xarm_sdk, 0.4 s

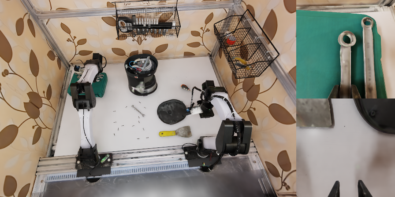R 192 -327 89, 1 0 -100, 100 6 1, 24. L 550 376 70, 28 60 -75, 96 -21 18, 14. Camera -190 -1 956, 52 -2 -86, -8 -100 -2
right.set_servo_cartesian([191.8, -326.9, 88.9, 179.5, 0.0, 93.4])
right.set_gripper_position(215)
left.set_servo_cartesian([550.1, 376.2, 69.8, 166.4, -39.5, 86.3])
left.set_gripper_position(131)

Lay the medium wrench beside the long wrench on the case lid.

right.set_servo_cartesian([191.9, -326.9, 89.2, 179.5, 0.0, 93.3])
right.set_gripper_position(222)
left.set_servo_cartesian([550.1, 375.3, 71.7, 166.2, -39.4, 86.4])
left.set_gripper_position(227)
